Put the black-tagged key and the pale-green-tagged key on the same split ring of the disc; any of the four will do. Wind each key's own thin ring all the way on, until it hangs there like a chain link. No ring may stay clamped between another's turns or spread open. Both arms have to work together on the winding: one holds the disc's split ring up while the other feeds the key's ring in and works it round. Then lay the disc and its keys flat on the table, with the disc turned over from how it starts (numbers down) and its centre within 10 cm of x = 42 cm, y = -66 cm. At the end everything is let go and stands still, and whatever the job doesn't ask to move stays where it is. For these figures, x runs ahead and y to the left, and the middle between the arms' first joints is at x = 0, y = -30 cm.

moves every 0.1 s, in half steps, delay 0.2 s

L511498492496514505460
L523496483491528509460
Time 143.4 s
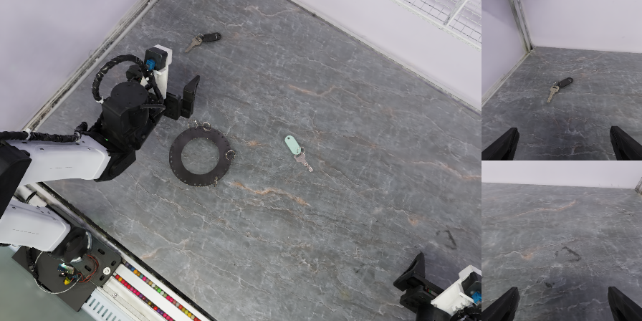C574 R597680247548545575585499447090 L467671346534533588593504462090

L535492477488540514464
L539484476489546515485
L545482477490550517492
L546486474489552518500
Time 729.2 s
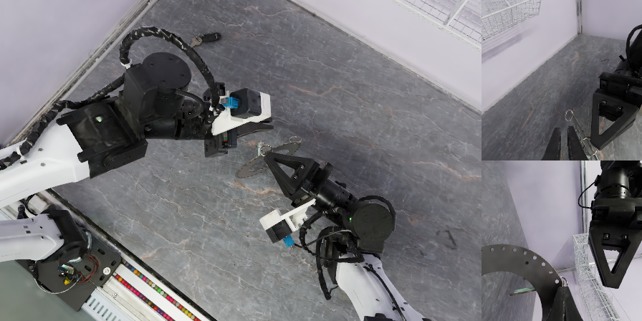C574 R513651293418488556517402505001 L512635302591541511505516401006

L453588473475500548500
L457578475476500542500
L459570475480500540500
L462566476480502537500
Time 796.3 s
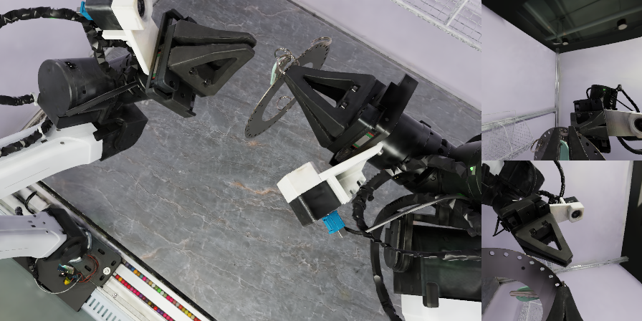C574 R513581293418489556517402506001 L503576299584447489486499401007

L521518502505526561500
L517518500505526561500
L514522502505526561500
L514528505505524561500
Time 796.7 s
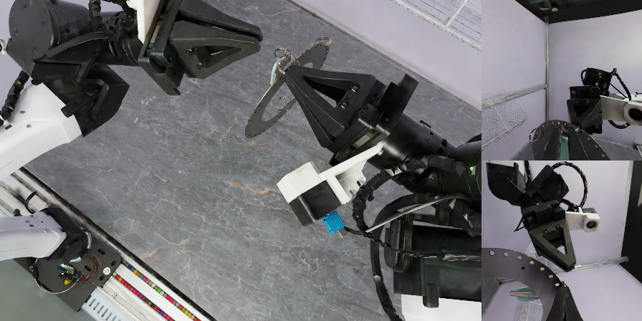C574 R513581293418489556517402506001 L505575299593471477475498403007

L517540510503524562500
L517552513499524563500
L513558511495518551500
L506558505491512539500
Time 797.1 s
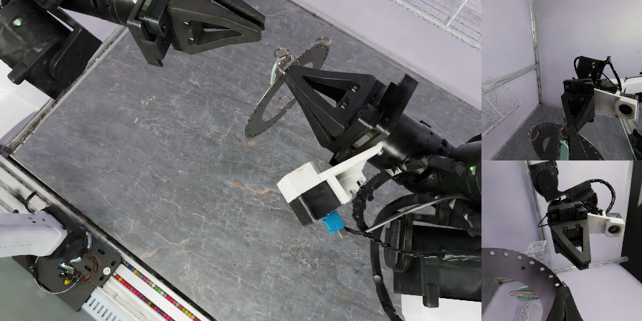C574 R513581293418489556517402506001 L505571299594495466466499406007

L499552498490510527500
L498544494490506517500
L500526497496506508500
L503514500
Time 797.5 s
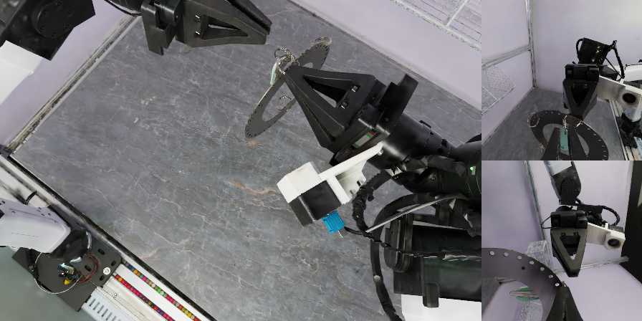C574 R513581293418489556517402506001 L506576301592510462463491408007

L504510502
L504506502
hold
L499496498
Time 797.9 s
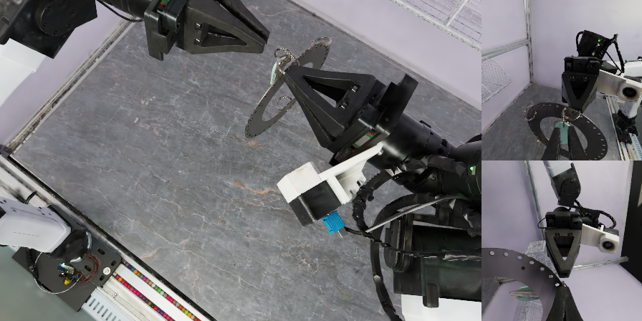C574 R513581293418489556517402506001 L506579301591512461462489408007

L499494498
L499496498
hold
hold
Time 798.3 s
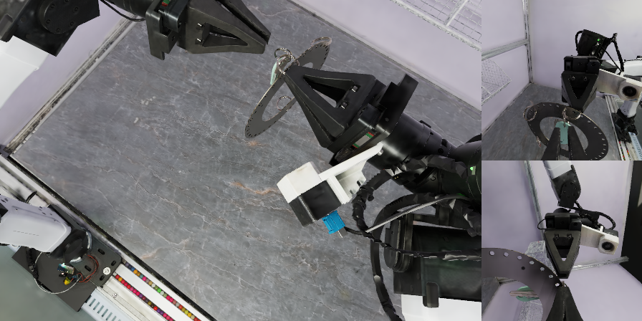C574 R513581293418489556517402506001 L507579300591512460461489409007

hold
L504500499500504500500
L510500497497508500500
L515502497497514500500
L515506494496516498500
L512504493497512500500
L506502491497508500500
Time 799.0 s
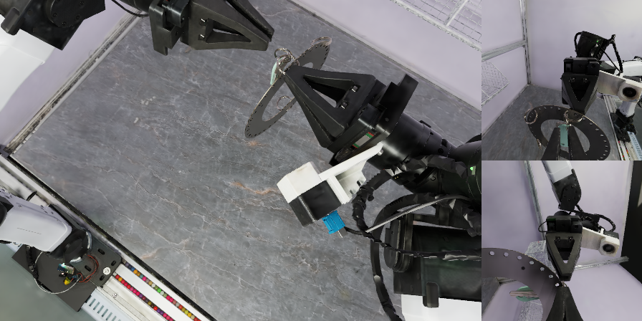C574 R513581293418489556517402506001 L508578301589511457458489410007

L503498490500506500500
L502498489
L503500490
L504504492
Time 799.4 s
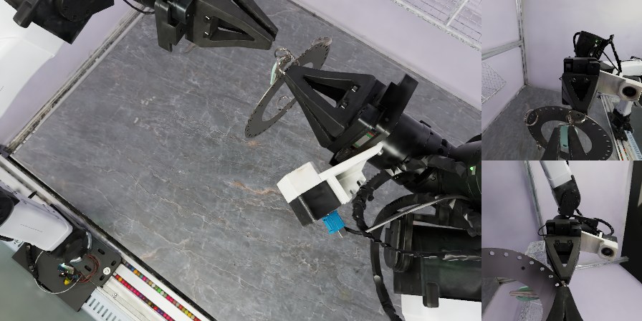C574 R513581293418489556517402506001 L508578302588510454455489411007

L504506492
L504504495
hold
hold
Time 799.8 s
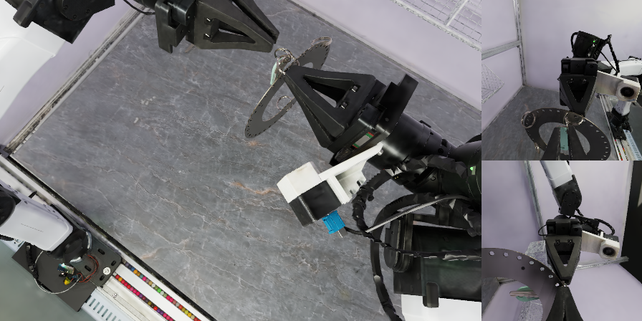C574 R513581293418489556517402506002 L508578301588510453454489412007

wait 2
L499500498
L499502498
L500502497
L502502496
L504502495
L506504495
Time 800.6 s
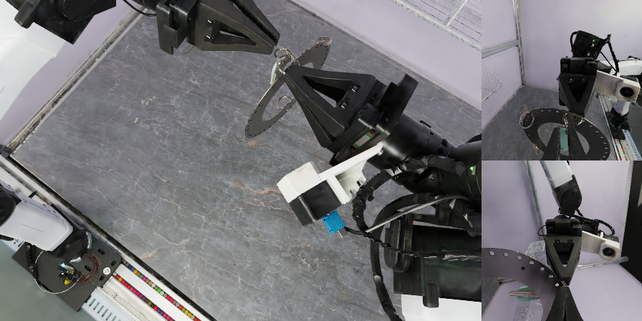C574 R513581293418489556517402506002 L509579300587511452454488412007

L508504497
L506502498
hold
hold
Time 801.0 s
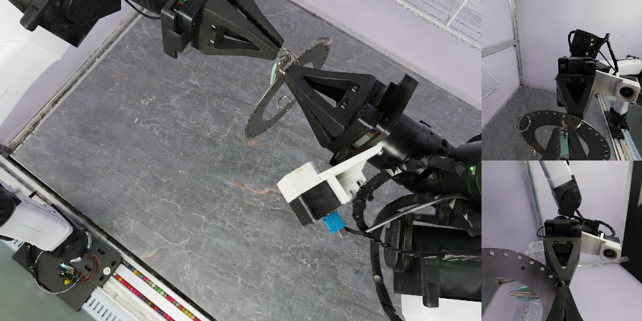C574 R513581293418489556517402506002 L510579299587510451452488413007

hold
hold
hold
hold
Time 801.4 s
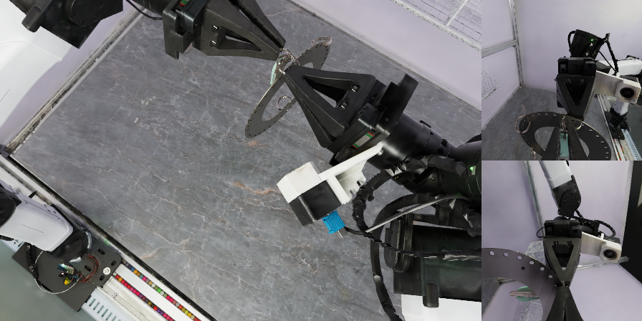C574 R513581293418489556517402506002 L510579299586510451452488413007

L498494497
L498494497
L498496497
hold
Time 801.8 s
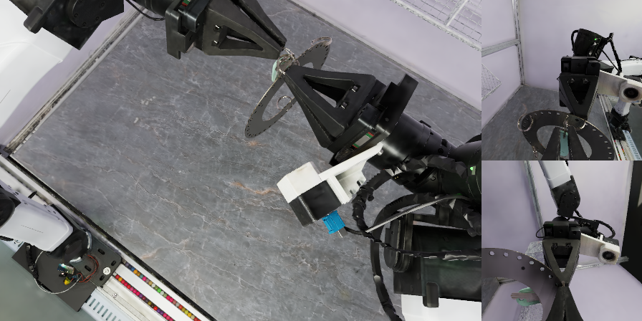C574 R513581293418489556517402506002 L510580299587511452454488412007

hold
hold
hold
L500500500500500500493
L500500500500500500493
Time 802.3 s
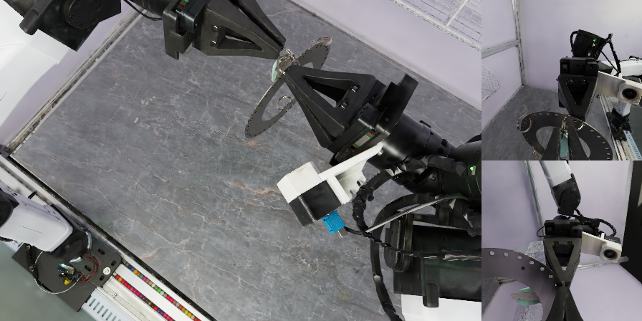C574 R513581293418489556517402506002 L510579299587511453454488412007

hold
hold
hold
hold
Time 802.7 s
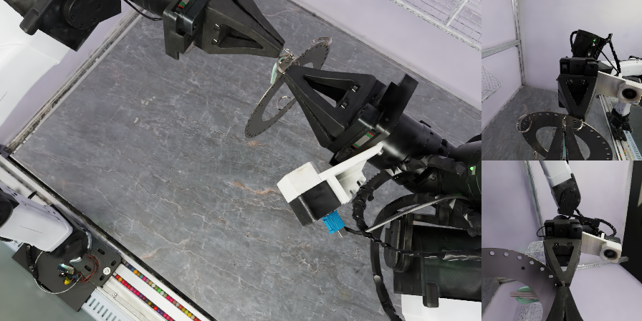C574 R513581293418489556517402506002 L510579299587511453454488412002

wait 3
L497500500499490496499
L494500499499478491499
L492496499499470486499
R503494500 L495484504500466483499
R510490503506506501499 L499482506501464482499
R511492505506506501499 L499482506501464482499
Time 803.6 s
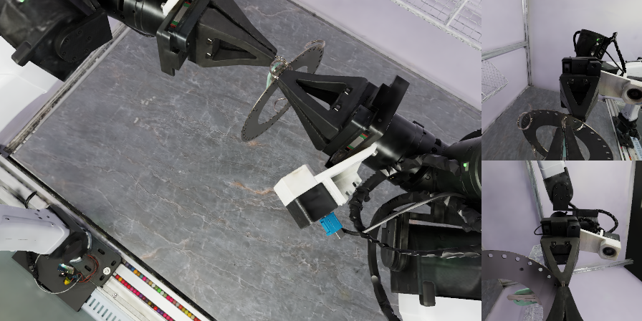C574 R512582293416490553517402508002 L508581298592508462463489408002

R511492505504506502499 L498482507503460483499
R511494505503506500499 L498484504503456483499
R509496506501506502499 L496488505503452483499
R509500506501506502499 L496490505505450484499
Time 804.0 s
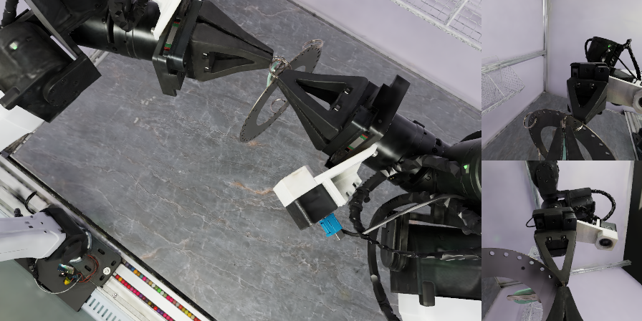C574 R511581292416489553517402507002 L508580297598501480480493402002

R509500506501506502499 L496490505505452484499
R502502503 L500492503507452485499
R500504503 L501496504508452487499
L500496503511452487499
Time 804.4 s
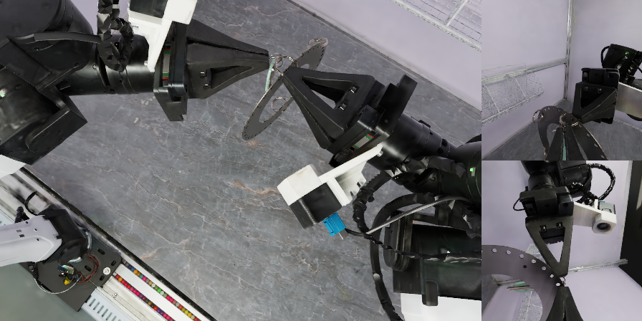C574 R513580293417488554517402505001 L507579296600494501501496400002

L498494501513452488499
L497492500515452489499
L497490500517452490499
L496490498517452490499
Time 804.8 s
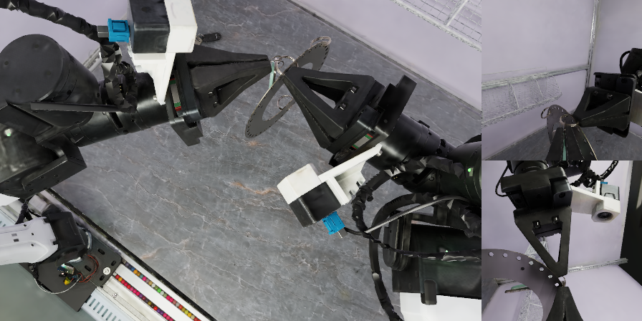C574 R513581293417488555517402505001 L507580296596489525525497403001

R496500498 L497492500515466494499
R496502498 L498494501510478497499
R495502496 L500496503507490500499
R495502496 L501498504506494501499
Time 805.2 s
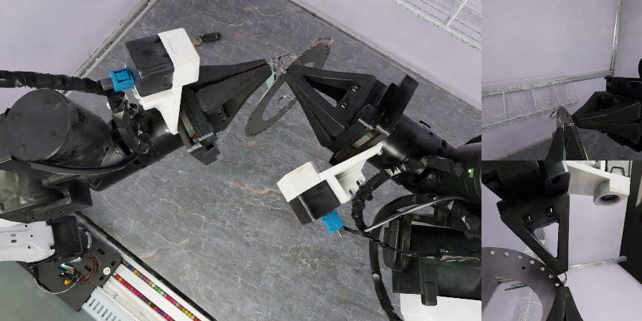C574 R513581294418488556518402504001 L507579294587482545547501411001

R496502495 L502498503506496501499
R496500495 L502498503
R496500495 L502498503
R496500495 L502498503
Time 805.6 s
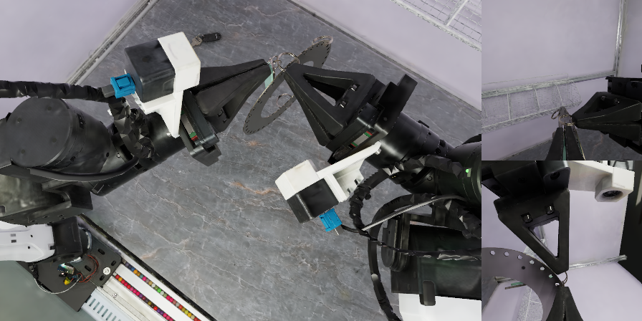C574 R513581294419488557518402504001 L507579294586481547549503413001

R496500495 L504496502
R496500495 L503496500
R496500495
R496500495
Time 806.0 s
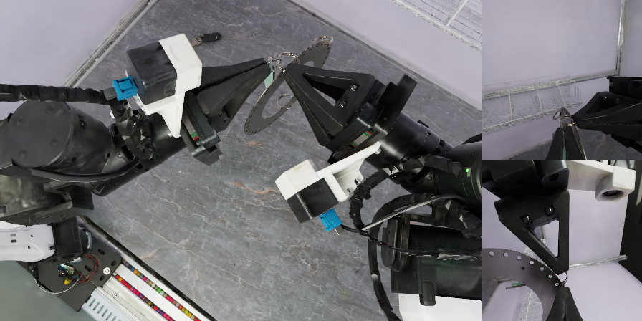C574 R513581294419488557518402505001 L507579295586481548550505413001

R495500494 L502496499
R495500494 L502496499
R495498494496496505499 L502494499
R495498494493496510499 L500494500
R495498494491496514499 L500492500
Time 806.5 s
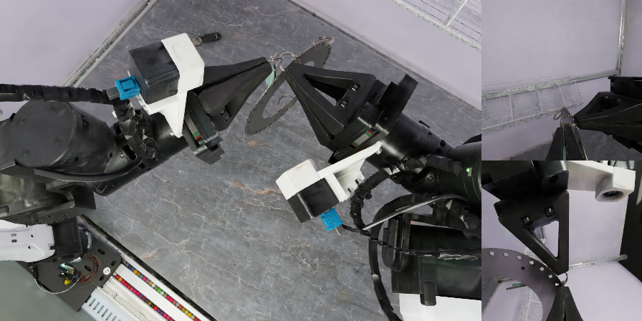C574 R514581294419488557518402505001 L507579295585481549550505414001

R496500495491496519499 L501492502
R496500495491498519499 L501490502
R498498497491498521499 L501488502
R496496495487498529499 L500484503
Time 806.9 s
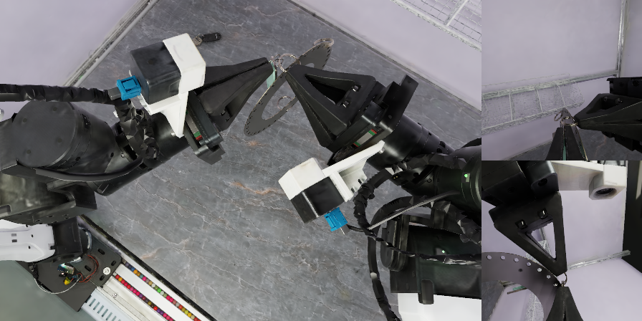C574 R514581294419486557524404511001 L507580295585481548550505414001

R495496496483498537499 L498482501
R494494495479498543499 L498482501
R494490499480500547499 L497484502
R497488500478502548499 L498484501
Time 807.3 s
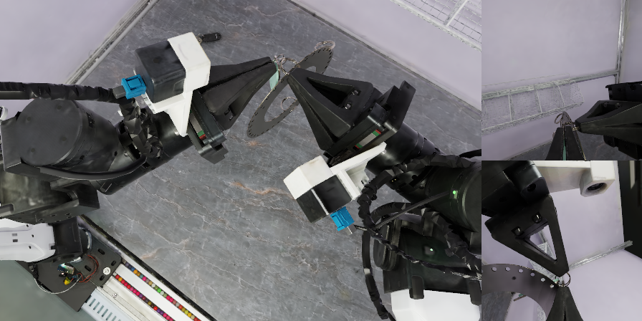C574 R514582293421481558536409520001 L508579295586481548550505413001

R498488501478502551499 L498484501
R500490503478502551499 L498486501
R500490503476502552499 L498486501
R501492502476502552499 L498486501
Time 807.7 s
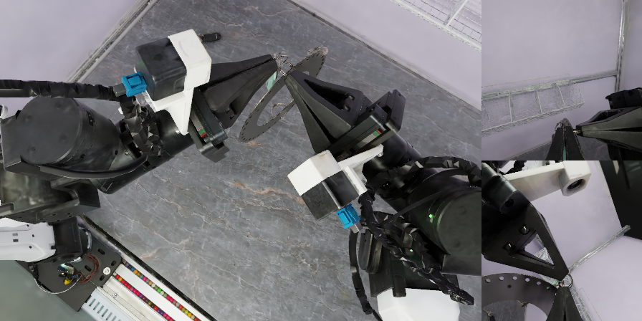C574 R513582293425473560552420529001 L508579295585481548550505414001

R501492502475502553499 L501486502
R501494502483502537499 L498488501
R501496502491502524499 L498490501
R500498503496502515499 L498492501
